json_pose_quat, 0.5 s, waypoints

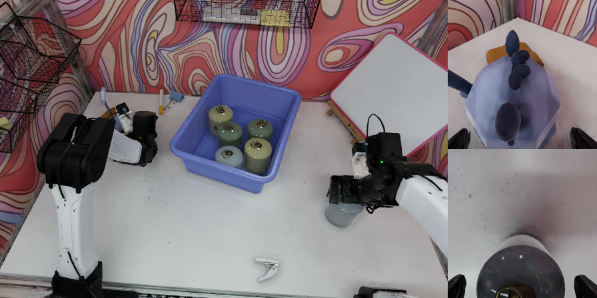R 274 -303 99, 40 0 -92, -1 -100 0, 93. L 514 354 37, 70 58 -40, 64 -77 1, 84. Camera -123 -3 736, 64 4 -77, 6 -100 0
{"right": {"position": [0.274, -0.303, 0.099], "rotation": [0.001, -0.979, 0.003, -0.204], "gripper": 0.093}, "left": {"position": [0.514, 0.354, 0.037], "rotation": [0.182, -0.787, -0.287, -0.514], "gripper": 0.084}}

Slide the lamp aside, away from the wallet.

{"right": {"position": [0.264, -0.303, 0.141], "rotation": [0.000, -0.983, 0.002, -0.183], "gripper": 0.094}, "left": {"position": [0.527, 0.372, 0.019], "rotation": [0.189, -0.801, -0.277, -0.496]}}
